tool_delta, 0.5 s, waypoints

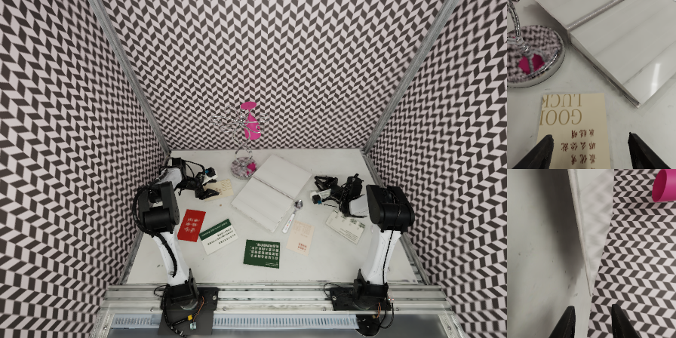R 299 828 591, -60 25 76, -15 -97 21, 29. L -192 807 544, 76 60 23, 26 5 -97, 67. Camera 881, -1 78 63, 100 1 0

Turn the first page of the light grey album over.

R505503543500504499499 L503498497501500501501
